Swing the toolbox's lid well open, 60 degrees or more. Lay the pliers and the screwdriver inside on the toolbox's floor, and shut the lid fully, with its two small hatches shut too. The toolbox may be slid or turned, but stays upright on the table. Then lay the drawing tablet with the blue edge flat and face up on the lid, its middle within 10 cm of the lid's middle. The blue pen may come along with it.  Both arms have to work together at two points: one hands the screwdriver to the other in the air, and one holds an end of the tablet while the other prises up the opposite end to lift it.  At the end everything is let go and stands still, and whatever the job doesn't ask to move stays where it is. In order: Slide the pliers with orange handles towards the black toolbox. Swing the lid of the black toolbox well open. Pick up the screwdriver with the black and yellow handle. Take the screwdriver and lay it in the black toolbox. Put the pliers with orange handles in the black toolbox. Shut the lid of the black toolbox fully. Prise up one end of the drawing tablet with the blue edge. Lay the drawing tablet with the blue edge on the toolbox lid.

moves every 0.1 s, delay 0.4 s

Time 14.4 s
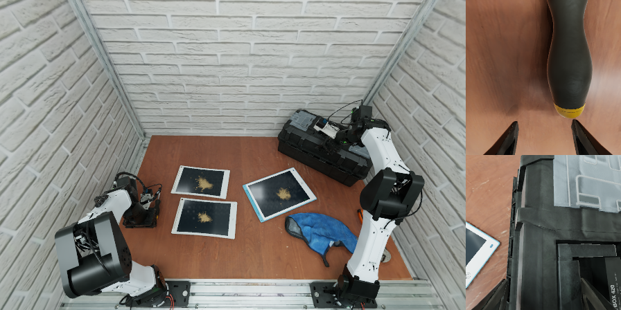C550 R600660404462577552559476578073 L416696322502600500600498501056

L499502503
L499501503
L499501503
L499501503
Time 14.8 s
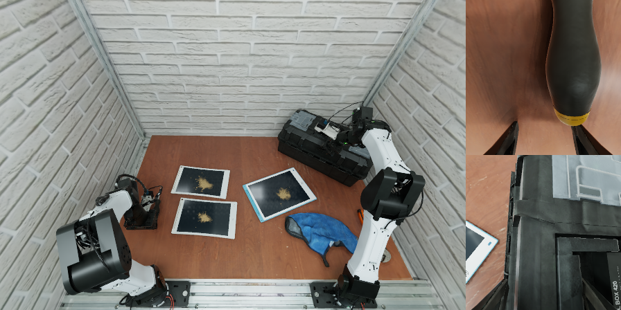C550 R601661403463577552559476577073 L417698321502600499600498501056

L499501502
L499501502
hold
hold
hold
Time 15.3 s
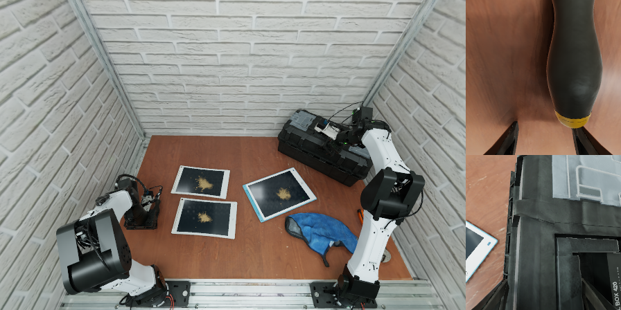C550 R601661404463577552559476577073 L416698321502600500600498501056

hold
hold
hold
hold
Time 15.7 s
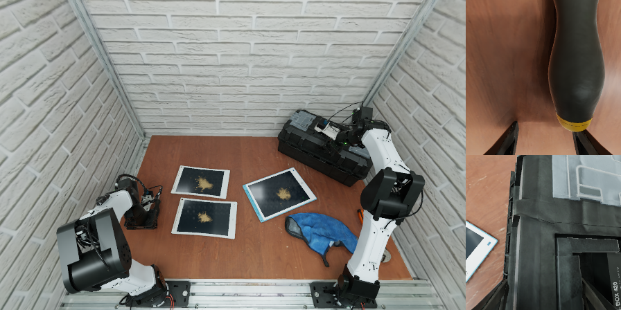C550 R601661404463577552559476577073 L416698322502600500600498501056

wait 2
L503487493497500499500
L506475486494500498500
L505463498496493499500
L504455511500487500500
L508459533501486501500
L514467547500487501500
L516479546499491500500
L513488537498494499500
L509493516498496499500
